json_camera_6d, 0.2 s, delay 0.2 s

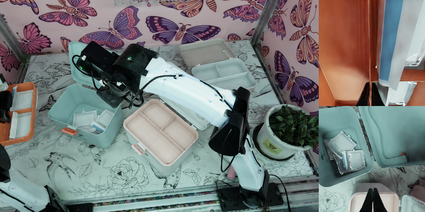R -132 -46 680, -26 7 96, 63 -75 22, 0. L -462 41 678, 0 57 82, 97 -20 14, 2. Camera 782, 0 -56 -83
{"right": {"position": [-0.132, -0.046, 0.680], "rotation": [-0.733, -0.664, -0.150, 0.629, -0.745, 0.221], "gripper": 0.000}, "left": {"position": [-0.462, 0.041, 0.678], "rotation": [-0.243, -0.799, 0.550, 0.970, -0.200, 0.137], "gripper": 0.002}}

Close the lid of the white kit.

{"right": {"position": [-0.036, -0.095, 0.648], "rotation": [-0.498, -0.856, -0.139, 0.847, -0.514, 0.136], "gripper": 0.000}, "left": {"position": [-0.462, 0.041, 0.678], "rotation": [-0.244, -0.800, 0.549, 0.970, -0.201, 0.138], "gripper": 0.000}}
